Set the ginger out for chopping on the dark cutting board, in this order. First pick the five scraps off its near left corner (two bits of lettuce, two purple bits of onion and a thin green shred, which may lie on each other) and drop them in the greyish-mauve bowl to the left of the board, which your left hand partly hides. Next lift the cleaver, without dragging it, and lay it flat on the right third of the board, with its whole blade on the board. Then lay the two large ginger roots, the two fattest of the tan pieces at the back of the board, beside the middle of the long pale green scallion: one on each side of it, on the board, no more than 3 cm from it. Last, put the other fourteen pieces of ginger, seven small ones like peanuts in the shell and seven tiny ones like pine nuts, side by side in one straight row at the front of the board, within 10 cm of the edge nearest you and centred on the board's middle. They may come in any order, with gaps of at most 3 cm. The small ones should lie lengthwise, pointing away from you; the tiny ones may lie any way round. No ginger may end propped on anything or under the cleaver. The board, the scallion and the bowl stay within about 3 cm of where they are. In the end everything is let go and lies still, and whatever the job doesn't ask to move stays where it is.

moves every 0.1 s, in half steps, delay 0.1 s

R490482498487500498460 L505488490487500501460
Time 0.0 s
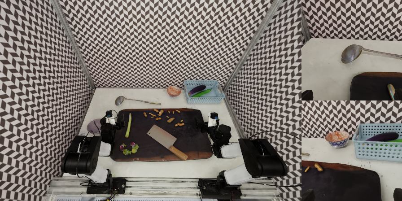C551 R587689370475516595597503525095 L440687370498516599600494503096

R479464495475500496460 L508478479475500499460
R463440493462500495474 L512462466463500499472
R458448490448502491494 L518466461452500498493
R458490482430504489500 L520500448435500498500
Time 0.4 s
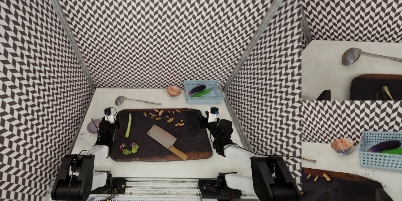C551 R582675371473518595596503527052 L441678367498520598600494503053

R463520472418506486500 L518528437424498500500
R466530464417508487500 L515538428421498500500
R467520459421510486500 L514532424424498500500
R467516459424510486500 L512522423426496500500
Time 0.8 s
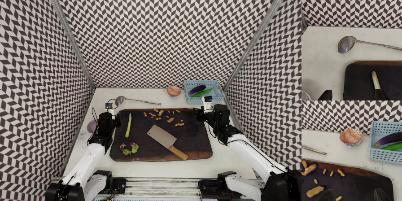C551 R572666371473544586596506527051 L445672362501544590600494503051

R470512459427510486500 L514512421432496501500
R472510458428510485500 L512508420433496502500
R470508457431508485500 L511512418433496502500
R468510454431508485500 L510512417433496502500
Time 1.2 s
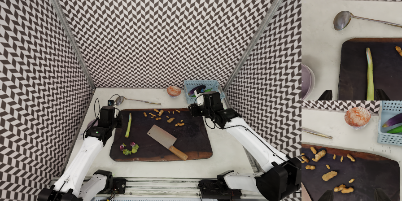C551 R564661369477569569597508524051 L449670353502568573600494503051

R469512452434508485500 L510510417436496502500
R473518451437508485500 L511508415438498501500
R479522451440508485500 L513506417439498499500
R494522453452506487500 L511508432453498500500
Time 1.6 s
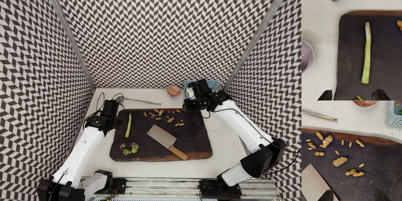C551 R556659366481585548597510521051 L451669345501586552600496505051

R506520459466506490500 L509506437458500499500
R511516462478504494500 L510506441462500497500
R508510473487502495500 L512500448465500497500
R502504484493502498500 L511498457472500499500
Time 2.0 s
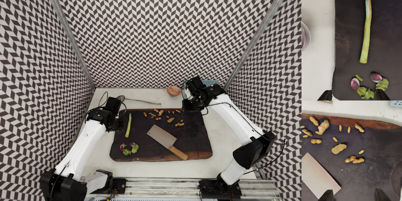C551 R556661362486592536598508518051 L452669339502594535600496506051

R500502489 L508500459475500499500
R499502490 L507500461475500499500
R499500496 L507500463475500499500
L508500465475500499500
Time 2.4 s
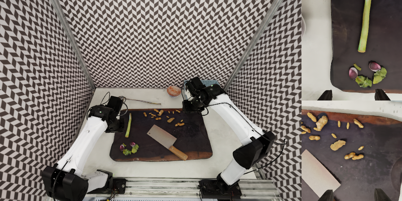C551 R556661361487593534598508517051 L454670335502597524600496506051

L510500466477500499500
L507498472483500499500
L504494477489498500500
L502492482492498500500
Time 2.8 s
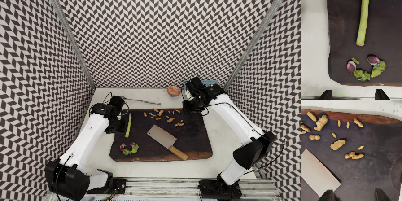C551 R556661360487593534598508517051 L455670333503598517600496506051

L502492484493498501500
L500492486493500501500
L502494487
L500496489
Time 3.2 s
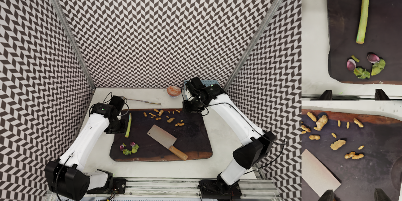C551 R556661360487593534598508517051 L455670332503599516600496507051

L500498492
L500500494
hold
hold
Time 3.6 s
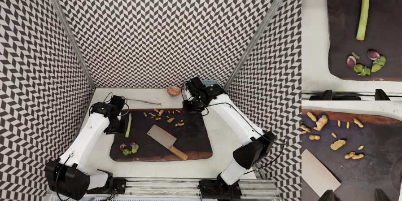C551 R556661360487593534598508517051 L455669331503599514600497507051

hold
hold
L503506497500488497500
L504514493499474496500
L506526486497462494500
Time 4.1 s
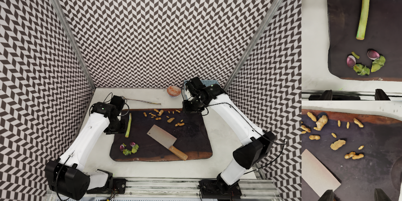C551 R556661360487593534598508517051 L455669331503599513599496509051

L508540479496454496500
L509546475496450496500
L511544476499448493500
L511542479500446494500
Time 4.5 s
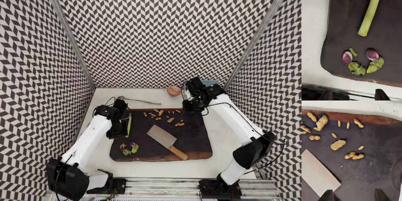C551 R556661361487593534598508517051 L457675327502600509596496529051

L511544479500444494500
L512544481500444494500
L511546479500444494500
L511544479500444494500
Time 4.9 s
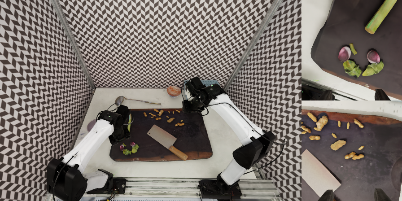C551 R556661361487593534598508517051 L460681324501600507585495552051

L511544479499444496500
L511544479499444496500
L509544478499446496500
L506534483500458497500
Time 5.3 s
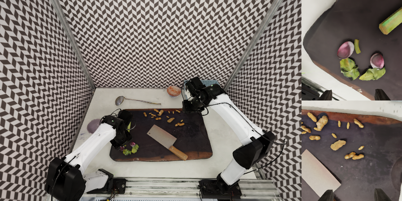C551 R556661361487593534598508517051 L462688320501600505570496572051

L505528485500462497500
L503524489500466497500
L502526484499470499500
L502526484499474499500
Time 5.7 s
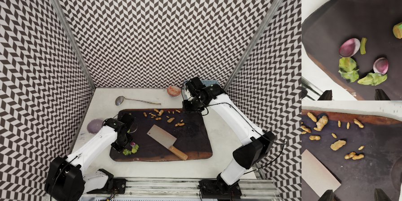C551 R556661361487593534598508517051 L463692319501600505556496583051

L499520487500480500500
L499518487500480500500
L499518487499476501500
L499522484497474500500
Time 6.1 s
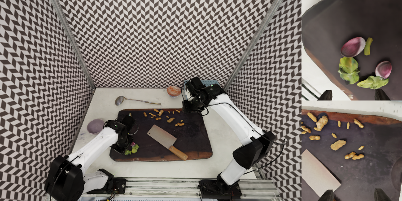C551 R556661361487593534598508517051 L464694318501600504547496588051

L498520486497478500500
L495516486497486500500
L495512489499492501500
L493510490
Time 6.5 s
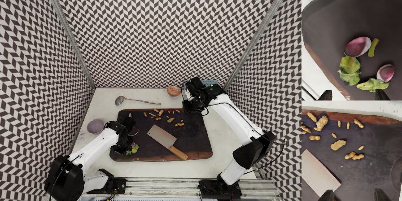C551 R556661361487593534598508517051 L465695317501600504538496592051

L493510490
L493510490
L495508491
L496502496
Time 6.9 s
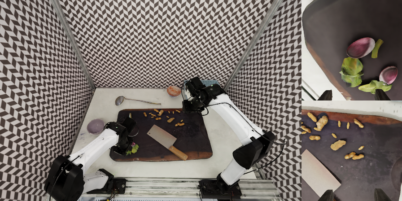C551 R556661361487593534598508517051 L465696316501600503537497593051

hold
hold
hold
hold
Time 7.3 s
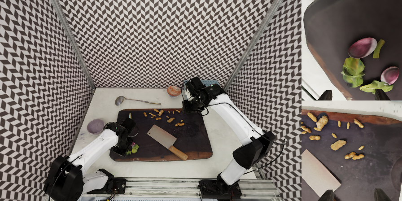C551 R556661361487593534598508517051 L465696316501600503537497593051

L497506500499498501500
L497512500499496501500
L499516501500492500500
L500518503500490500500
L501518504500488500500
L500518506500488500500
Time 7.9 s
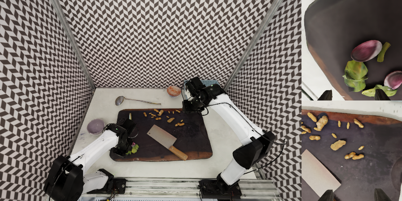C551 R556661361487593534598508517051 L464698316501600503534497594051

L500520506500488500500
L500520506500488500500
L500520506500492500500
L500518506499494501500
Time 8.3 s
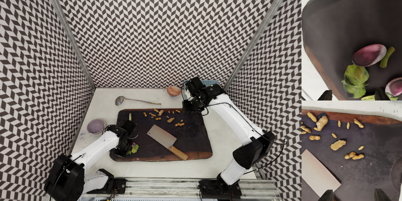C551 R556661361487593534598508517051 L464701316501600503530497595051

L500518506
L500518506
L498518504
L498518504
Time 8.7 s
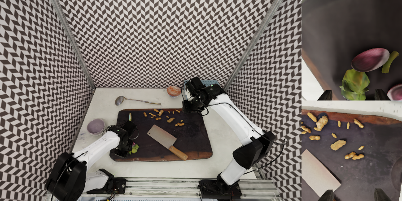C551 R556661361487593534598508517051 L465703316501600503529497596051

L498518504
L498518504
L498518504
L498518504
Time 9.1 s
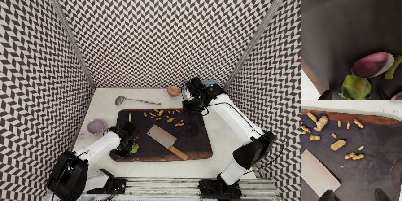C551 R556661361487593534598508517051 L465706316501600503529497596051

L498518504
L498518504
L500500500500500500500
hold
L500498500
hold
L500498500500500500460
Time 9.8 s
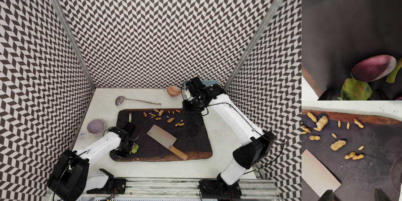C551 R556661361487593534598508517051 L465706316501600503529497596051

L500498500500500500460
L500498500500500500468
L500498500500500500470
L500500500500500500470
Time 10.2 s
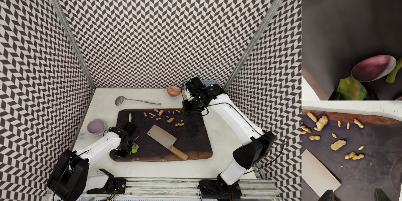C551 R556661361487593534598508517051 L465706316501600503529497596031

L500500500500500500470
L500490500
L500482500
L500462500
L501442501
L482436516500510500490
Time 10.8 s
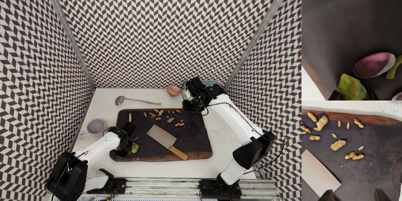C551 R556661361487593534598508517051 L465704316501600503529497596031

L462442524499520501490
L441456533496526504490
L431462540496530504490
L429466544494536503490
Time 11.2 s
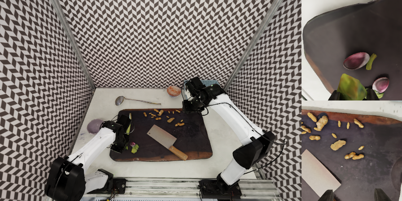C551 R556661361487593534598508517051 L459695321501600506532494594031

L448476532494532503490
L451480535496534501490
L446482539496534501490
L432478553497534500490
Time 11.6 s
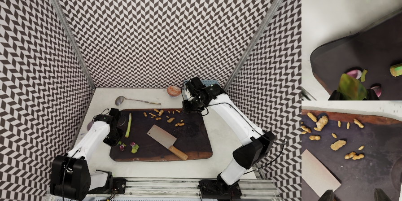C551 R556661361487593534598508517051 L450692327500600504543496590031

L451484541500528500490
L451488541500532500490
L446492542499532499490
L432490559499532499490
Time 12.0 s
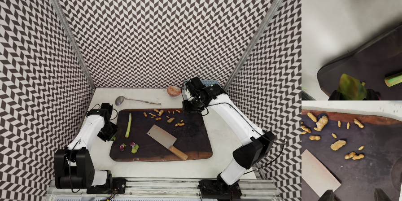C551 R556661361487593534598508517051 L441689333500600503553497585031

L449494545501526499490
L450498544501530499490
L446500548501530499490
L429502564501530499490
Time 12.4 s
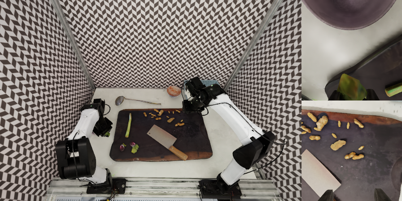C551 R556661361487593534598508517051 L432689339500600503561498579031

L447502549501524499490
L449508548501528499490
L445510549503528500490
L427516563504530499490
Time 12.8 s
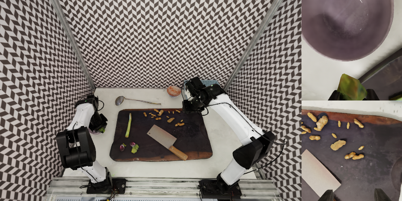C551 R556661361487593534598508517051 L423690346501600502569498572031

L443514548504524499490
L445520552504528499490
L444526555506532500490
L452522548506526500490
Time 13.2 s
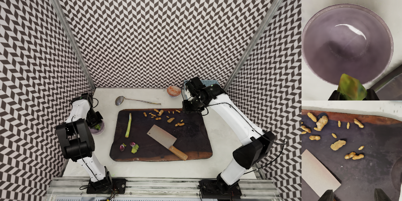C551 R556661361487593534598508517051 L415692352501600501577498564031

L466528531506518500490
L484524521506510500490
L488518519506506500524
L490518512504504499524
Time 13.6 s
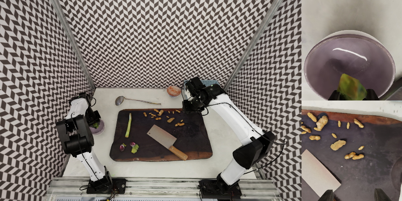C551 R556661361487593534598508517051 L411695356501600502582498558032

L491518508501502499522
L493518507
L493516507
L491516505
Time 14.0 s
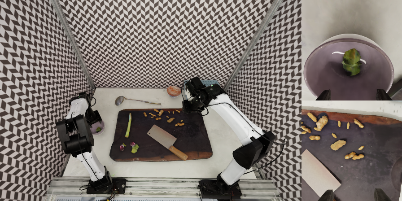C551 R556661361487593534598508517051 L410696357501600503582498557054

L493514504
L514498489500512497493
L536482474501524499493
L558472457501530499495
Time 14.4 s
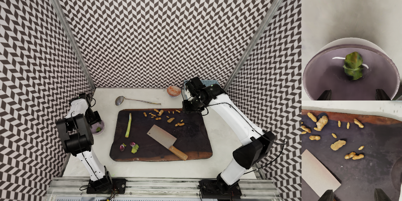C551 R556661361487593534598508517051 L410698356501600501583498555050

L571456453506534500500
L578450454507534502500
L561462465506524500500
L559472458501524499500
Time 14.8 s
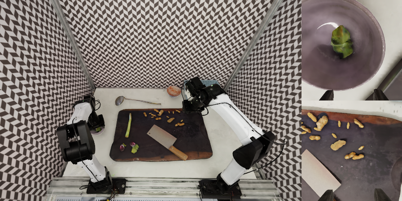C551 R556661361487593534598508517051 L419695349502600502591498542048

L562480452500524500500
L577480442500528500500
L559476458503522500500
L555480456503520500500
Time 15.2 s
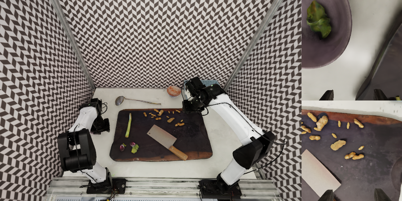C551 R556661361487593534598508517051 L429693342502600502595497530048

L558488454500522500500
L574494442500526500500
L555490456501520499500
L552494456501518499500
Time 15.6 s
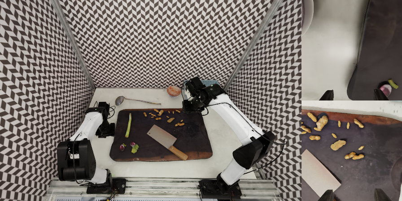C551 R556661361487593534598508517051 L438693335503600501599497517048

L552498456501516499500
L560504452500518500500
L554500461503516500500
L533496477504508499500
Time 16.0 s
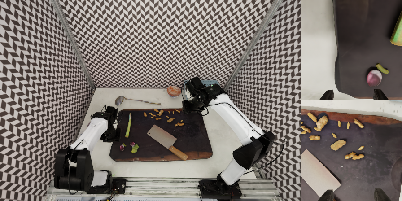C551 R556661361487593534598508517051 L446694328503600500600497505048

L526498481504506499500
L523500484504506499500
L526500484504506499500
L523498487506506500500
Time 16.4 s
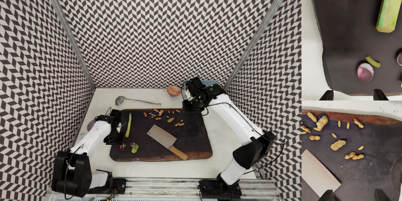C551 R556661361487593534598508517051 L450695325503600499600497499048

L520498489506504500500
L519498491506504500500
L517498492504504499500
L517498492504504499500
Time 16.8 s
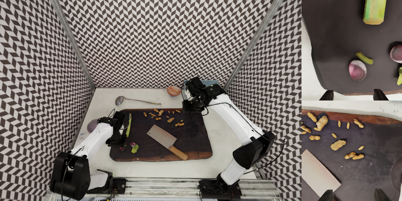C551 R556661361487593534598508517051 L453696323503600499600497495048

L513496493504502499500
L510494496
L507492499
L506492500
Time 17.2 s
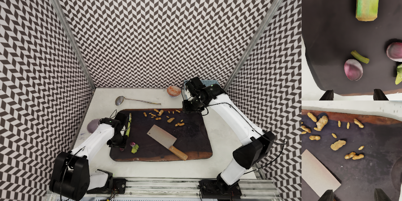C551 R556661361487593534598508517051 L454697322503600499600497493048

L504492499
L504492499
L504492499
L503496497
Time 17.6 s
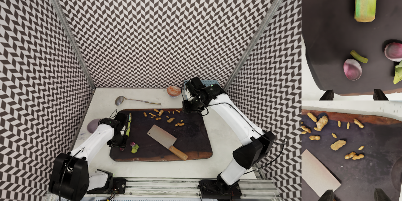C551 R556661361487593534598508517051 L454696322503600501600497493048

hold
hold
hold
L496516498
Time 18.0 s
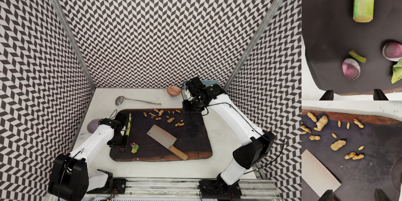C551 R556661361487593534598508517051 L455696322504600501600496493047

L496530498
L496536501
L497528508
L500524514
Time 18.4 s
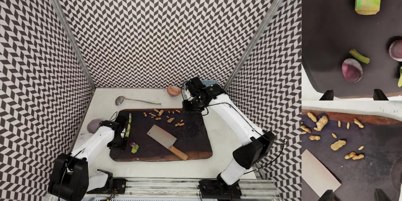C551 R556661361487593534598508517051 L454700320503600500600497494047

L500522514
L500524511
L498524510
L498524510
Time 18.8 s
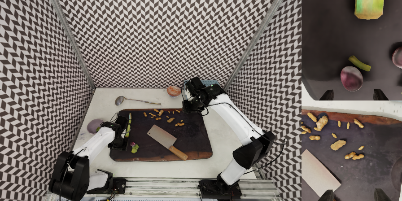C551 R556661361487593534598508517051 L454703321503600501600497494047

L497524508
L497518508
L497512508
L498506510
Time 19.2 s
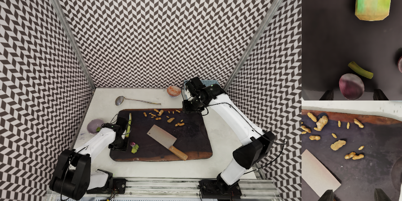C551 R556661361487593534598508517051 L455705321504600501600497494047

L498506507
L497504506
L497502503
hold
